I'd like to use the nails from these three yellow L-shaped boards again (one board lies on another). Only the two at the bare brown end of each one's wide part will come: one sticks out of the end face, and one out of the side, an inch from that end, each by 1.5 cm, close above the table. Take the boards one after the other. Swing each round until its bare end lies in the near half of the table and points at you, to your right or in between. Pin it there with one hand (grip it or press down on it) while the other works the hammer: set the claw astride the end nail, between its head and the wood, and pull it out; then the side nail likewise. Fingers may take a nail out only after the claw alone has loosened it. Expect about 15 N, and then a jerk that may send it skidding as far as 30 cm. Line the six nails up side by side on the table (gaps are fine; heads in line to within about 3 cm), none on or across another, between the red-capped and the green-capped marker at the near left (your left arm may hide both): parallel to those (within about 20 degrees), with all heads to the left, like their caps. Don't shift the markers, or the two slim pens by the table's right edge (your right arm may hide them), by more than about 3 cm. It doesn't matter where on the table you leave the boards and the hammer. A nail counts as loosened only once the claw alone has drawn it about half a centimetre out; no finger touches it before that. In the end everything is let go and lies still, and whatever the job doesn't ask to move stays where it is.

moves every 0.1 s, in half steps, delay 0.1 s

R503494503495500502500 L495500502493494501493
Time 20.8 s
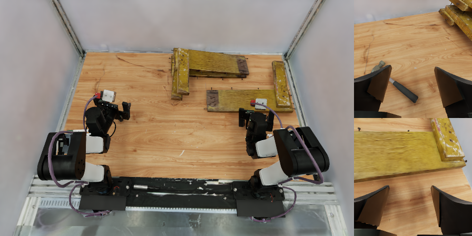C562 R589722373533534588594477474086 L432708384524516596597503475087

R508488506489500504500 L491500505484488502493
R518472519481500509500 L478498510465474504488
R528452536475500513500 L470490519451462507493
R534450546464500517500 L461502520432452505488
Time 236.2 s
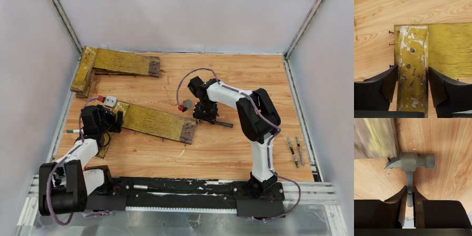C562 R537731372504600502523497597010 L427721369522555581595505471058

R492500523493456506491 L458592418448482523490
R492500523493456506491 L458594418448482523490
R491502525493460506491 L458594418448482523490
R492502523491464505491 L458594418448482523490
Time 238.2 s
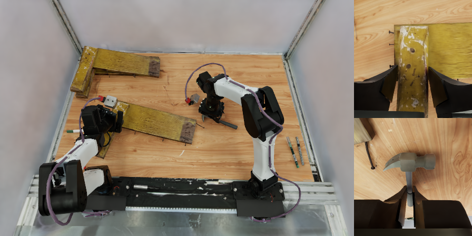C562 R543730375500600499543501590010 L427721369521555581596505471058

R511504525 L458594418448484523490
R512502518 L458594418450484524490
R511502520 L458594418450484524490
R510502522 L458594418448484523490
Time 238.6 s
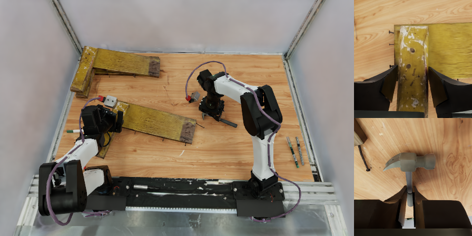C562 R543730375500600498544502590010 L427721369521555581596505471058

R508502521 L458594418448484523490
R507500514 L458594418448484523490
R501500507 L458594418450484524490
L458594418450484524490
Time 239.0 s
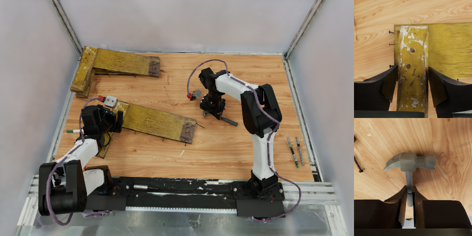C562 R545730378500600498546501589010 L427721369521555581596505471058

L458594418450484524490
L458594418448484523490
L458592418450484524490
R501494503 L458592418450484524490
R501486503 L458592418450484524490
R496472498501506498491 L458594418448484523490
R493462490501514498491 L458594418448484523490
R475462458501542498491 L458592418450484524490
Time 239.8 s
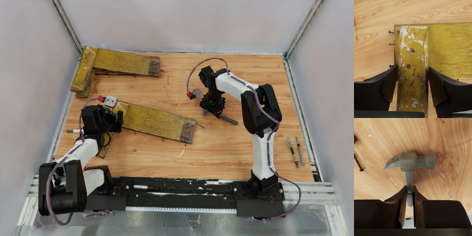C562 R544728379500600499547501588010 L427721369521555581596505471058

R461466430501570498491 L458594418450484524490
R437470395501598498491 L458594418448484523490
R424472370503616499491 L458594418448484523490
R419474361503628499491 L458592418450484524490
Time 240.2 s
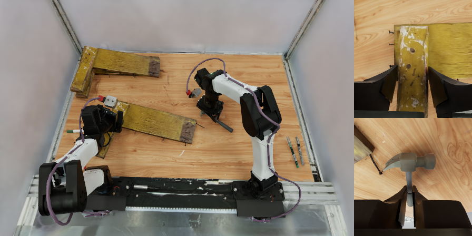C562 R537726367502600496573501568010 L427721369521555581596505471058

R420480366507638499491 L458594418450484524490
R416484373509642500491 L458594418450484524490
R415490377509644500491 L458594418448484523490
R412490378508646501491 L458592418450484524490
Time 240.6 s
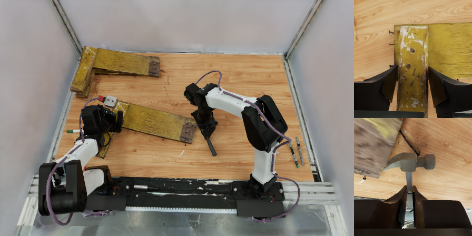C562 R527724345504600495599497517010 L427721369521555581596505471058

R409492379508648501491 L458594418450484524490
R416498388508642501491 L458592418450484524490
R420502399507636503491 L458594418448484523490
R441516436507612503491 L458594418450484524490
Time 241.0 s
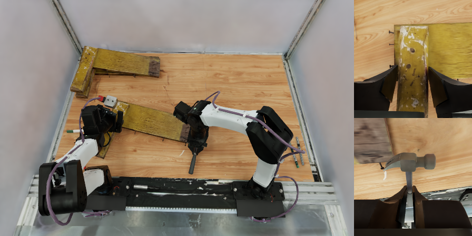C562 R515724327504600497592495461010 L427721369521555581596505471058

R459526475505586502491 L458592418450484524490
R479528508505558502491 L458594418448484523490
R491526520505536502491 L458594418448484523490
R501526512503520499491 L458594418448484523490
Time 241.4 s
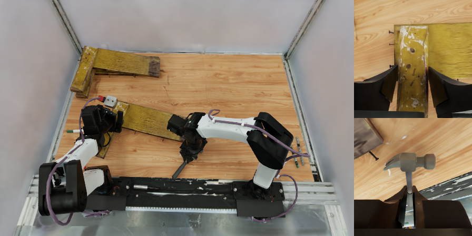C562 R508725323501600498576498435010 L427721369521555581596505471058

R510524507501514498491 L458594418450484524490
R513520501502510496491 L458594418450484524490
R513518499502508496491 L458594418450484524490
R513516499500506496491 L458594418448484523490
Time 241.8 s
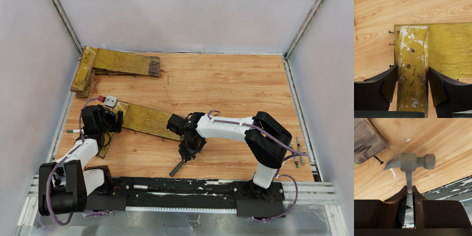C562 R508726324500600499574499432010 L427721369521555581596505471058

R514516498500506496491 L458594418448484523490
R514514498500506496491 L458594418450484524490
R511510500 L458592418450484524490
R505504504 L458594418448484523490
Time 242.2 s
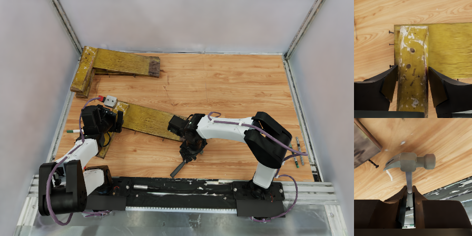C562 R509728323502600498572497431010 L427721369521555581596505471058

R500500504 L458594418448484523490
R500500504 L458594418450484524490
L458594418450484524490
L458594418450484524490
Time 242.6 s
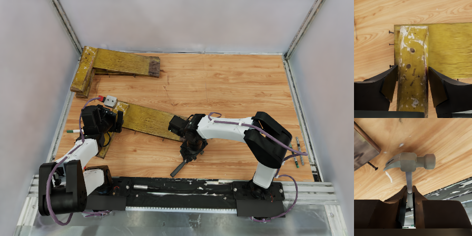C562 R509729323502600498571498430010 L427721369521555581596505471058

L458594418450484524490
L458594418450484524490
L458594418450484524490
R498502505 L458594418448484523490
R495506511500498500491 L458594418448484523490
R489508515 L458594418450484524490
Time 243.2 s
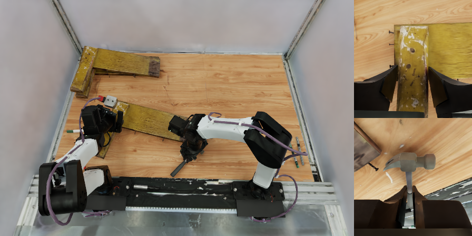C562 R510729324503600498571497430010 L427721369521555581596505471058

R483506519 L458594418450484524490
R475500517503496503491 L458594418450484524490
R471500516503496503491 L458592418450484524490
R470500513503496503491 L458594418450484524490
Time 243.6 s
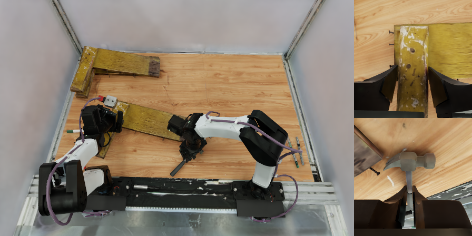C562 R508730325503600497571496430010 L427721369521555581596505471058

R468498512 L458594418450484524490
R468496512 L458594418450484524490
R468496512 L458594418448484523490
R469496510 L458594418448484523490
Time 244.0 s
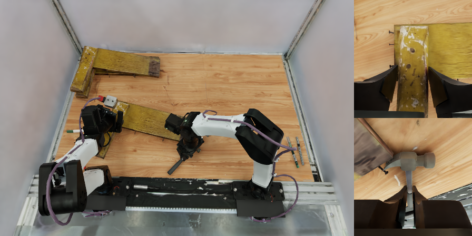C562 R505731327502600498572497430010 L427721369521555581596505471058

R469496506 L458592418450484524490
R471496502 L458594418450484524490
R468496503 L458594418450484524490
R472494503 L458594418450484524490
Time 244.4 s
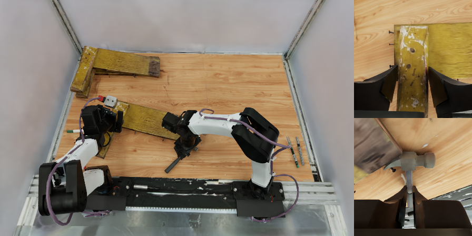C562 R502731328503600498571497430010 L427721369521555581596505471058

R471494502 L458594418448484523490
R469492501 L458594418450484524490
R469492501 L458594418450484524490
R469492501504498506491 L458594418450484524490
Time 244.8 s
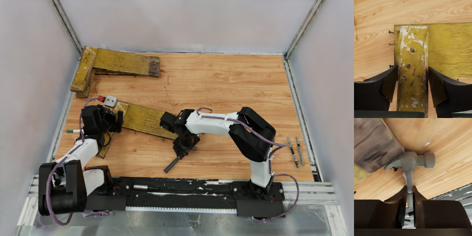C562 R502730328505600496571494430010 L427721369521555581596505471058

R469492501506498507491 L458594418450484524490
R469492501506498507491 L458594418450484524490
R469492501506498507491 L458594418448484523490
R500500500500500500491 L458594418450484524490
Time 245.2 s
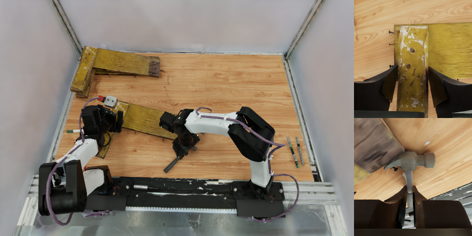C562 R502730328506600496571493430010 L427721369521555581596505471058

L458594418450484524490
L458592418450484524490
L458594418450484524490
L458594418450484524490
L458594418450484524490
L458594418450484524490
L458594418448484523490
L458594418448484523490
L458594418450484524490
L458592418450484524490
L458594418450484524490
R498500499501494503491 L458594418450484524490
R497500501502488505491 L458594418450484524490
R498500499503476508491 L458594418450484524490
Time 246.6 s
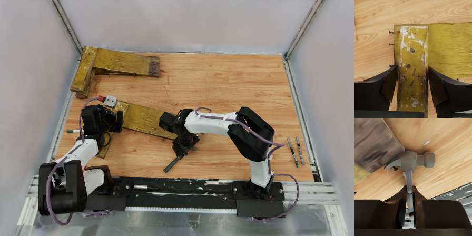C562 R502730328506600497571493430010 L427721369521555581596505471058

R500500500504464511491 L458594418450484524490
R503500497503454508491 L458594418450484524490
R506500496503448508491 L458594418450484524490
R508498497503444508491 L458594418450484524490
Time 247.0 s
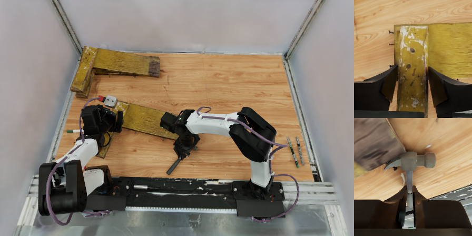C562 R504731327505600497580494440010 L427721369521555581596505472058

R511498496503442508491 L458594418450484524490
R508498497503444508491 L458594418448486523490
R507498499503446508491 L458594418450486524490
R504498500503450508491 L458592418451486522490
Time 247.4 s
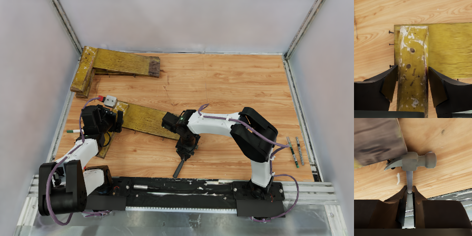C562 R507731327505600497591494458010 L426721369520555581596505473058

R505496498503450508491 L458594418450486524490
R506496496502450505491 L460594417450486524490
R509496495502450505491 L462594418450488524490
R510498493502450505491 L460594417450488524490
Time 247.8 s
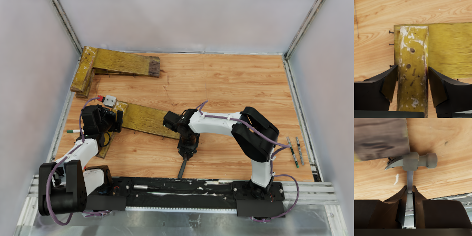C562 R509731328504600498596495472010 L426721369519555581596505474058

R513498490500450504491 L462594418450488524490
R516498489500448504490 L462594418451488522490
R518498488500446504490 L463594416451490522490
R519498487498450504490 L463594416451490522490
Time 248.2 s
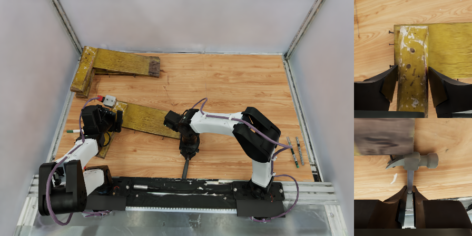C562 R511731328503600499599497489010 L426721369519555581596505474058

R516496488498458504491 L463594416450490524490
R510496483499480502491 L463594416450490524490
R505494478498496499491 L463594416451490522490
R494494473498520499491 L463594416451490522490
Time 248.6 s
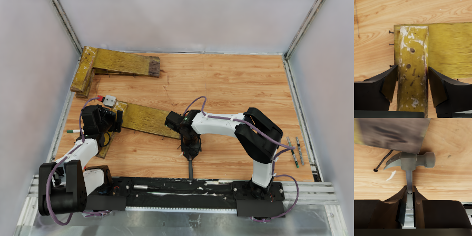C562 R512731327501600500600499502010 L426721369519555581596505474058

R488494468497536497491 L463594416450490524490
R480494465497550497491 L463594416450490524490
R480494467497558497491 L463594416451490522490
R478494471497562497491 L463594416451490522490
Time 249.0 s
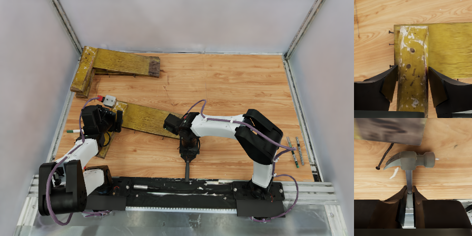C562 R508731324500600500599500486010 L426721369519555581596505474058

R478494475497564497491 L463594416451490522490
R491494476497558497491 L463594416451490522490
R503494477497550497491 L463594416450490524490
R529494478498536495491 L465594417451490522490
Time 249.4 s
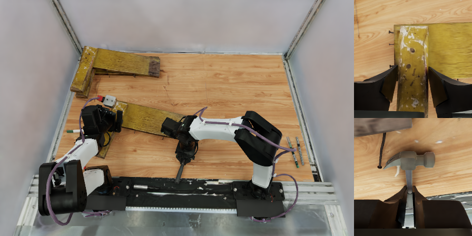C562 R505731322500600500592500461010 L426721369519555581596505474058

R553494475498524495491 L463594416451490522490
R556494477496514494491 L463594416450490524490
R555494480497508492491 L463594416450490524490
R538494488497506492491 L463594416451490522490
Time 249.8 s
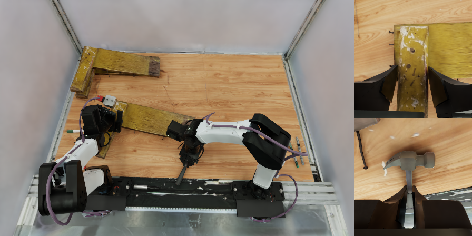C562 R510731319499600500589501455010 L426721369519555581596505474058

R527494492498504495491 L463594416451490522490
R522494495498504495491 L463594416450490524490
R519492496498504495491 L463594416451490522490
R519494496499504493491 L463594416451490522490
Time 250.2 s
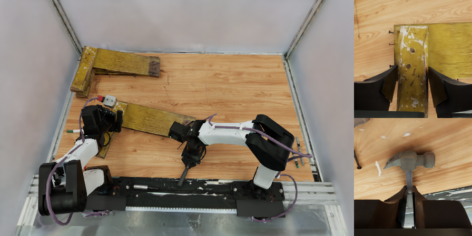C562 R511731318499600500589501455010 L426721369519555581596505474058

R519494496499504493491 L463594416451490522490
R519494496499504493491 L463594416450490524490
R518494495498504495491 L463594416450490524490
R514494498 L463594416451490522490
R507496499 L463594416451490522490
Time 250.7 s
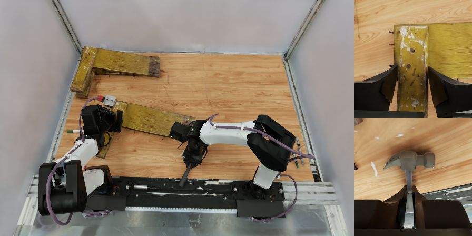C562 R513730318501600499588499453010 L426721369519555581596505474058

L463594416451490522490
L463594416450490524490
L463594416451490522490
L463594416451490522490
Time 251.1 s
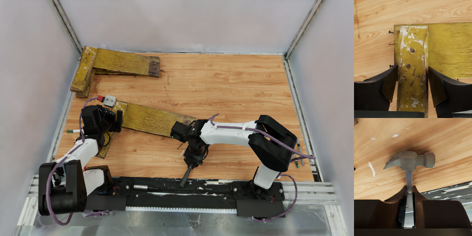C562 R513730318501600499588498453010 L426721369519555581596505474058

L463594416451490522490
R499494502 L468584424454490521490
R500486500 L471574432459492519490
R511472500 L479552454472494514490
R520458504 L487528475485496509490
R546460514502496501491 L491516485491498505521
R571468523500494500491 L495508496497498501521
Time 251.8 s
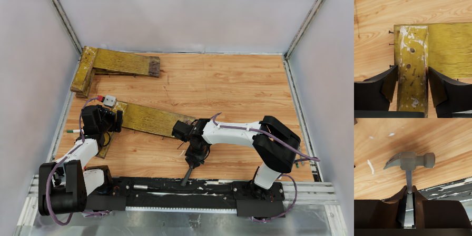C562 R516725318501600499587499451010 L426721369519555581596505474058

R600486527499488497491 L496504494496498500520
R618502524498484495491 L482498496498494510500
R623508524498480495491 L479476497496494514500
R620508525499476497491 L479454497496496514500
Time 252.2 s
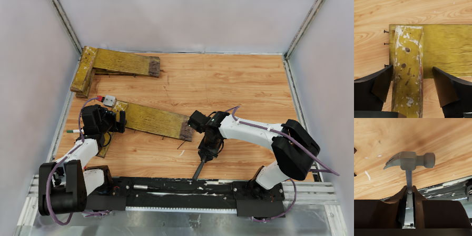C562 R532724324501600499587499450010 L428721368523555580596498473078

R617506528500474500491 L490432498495504517495
R617506528500472500491 L499410506497512521495
R617508528498470499491 L537412514498534525489
R615508527498470499491 L572426515496554529492
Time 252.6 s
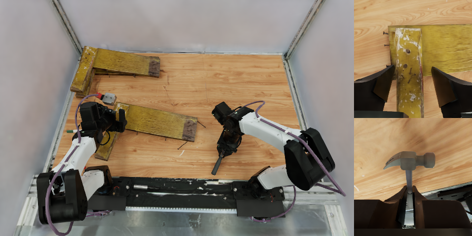C562 R551724329500600500588500452010 L432714366529561574595492469072

R615510527498468499491 L606452512492576534488
R615508527497468501491 L611482506488584541493
R614508529499468502491 L610498507490588546489
R613508531499468502491 L611500510499590548493
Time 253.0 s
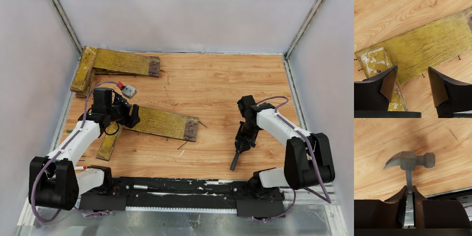C562 R569724334501600499590499456010 L455711365553571547574488434058

R609510535499468502491 L613498517506592546489
R605510544501468503491 L613500522512596547493
R585512551505470502491 L612504523516598547489
R567516547508472501491 L612508523519600546493
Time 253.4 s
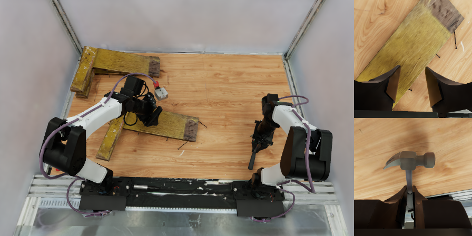C562 R586726336500600494592498461010 L477713365558580513538487408046

R537524540508476501491 L611512521524602545489
R520528535508482501491 L609514520526604544493
R510526533510486502491 L607520521531606544489
R507524529511492500491 L601524523533606545493
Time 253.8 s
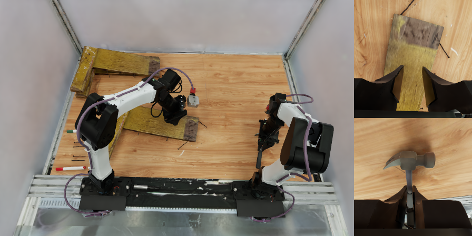C562 R589729338500600495595499468010 L502717365548587487494488401033

R505520524508494501514 L589530526537604545492
R502518516504494502507 L578534526540604544500
R501516512503494503535 L543526526538588539500
R500516511501496503526 L516516527536574533500
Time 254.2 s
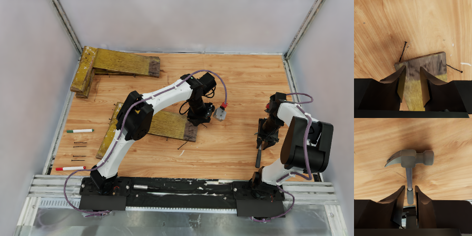C562 R590729339501600498595499469025 L525725365530593477454493412026

R500516511501496503520 L482498531532552527500
R500516509 L467484536530536522500
R500506509 L464478541528528517500
R499494508 L471478542527524512500
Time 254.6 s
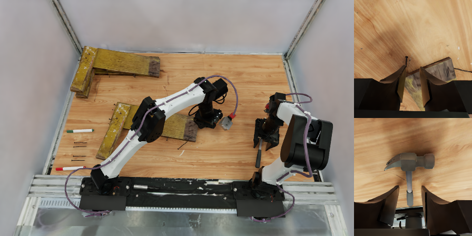C562 R590731340500600497595499470045 L525727364520595475443490418026

R498464505 L476478544526522510500
R498440505 L479480543526522510500
R499414508 L480482541525520509500
R499396506 L482490536523516508500
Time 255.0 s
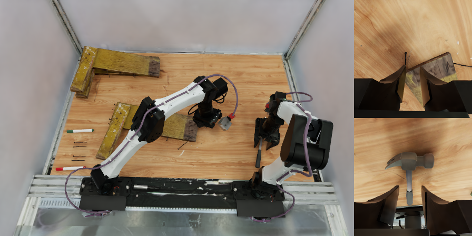C562 R590728341500600497596499471045 L525725365519596477440493420026

R496408498 L482500527516512507500
R494428489 L487502518513510506500
R492454483496500505500 L491502511509506504500
R493470486 L494502504
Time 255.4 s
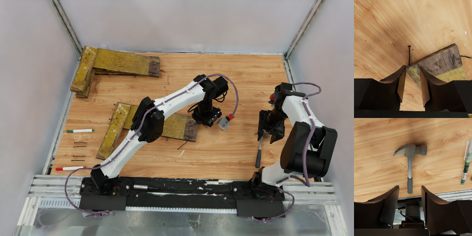C562 R591717342501600499596499471045 L523724369514598484435497424026

R494476493
R496478498 L503492503
R497478503 L509486504
R497478503 L510486502
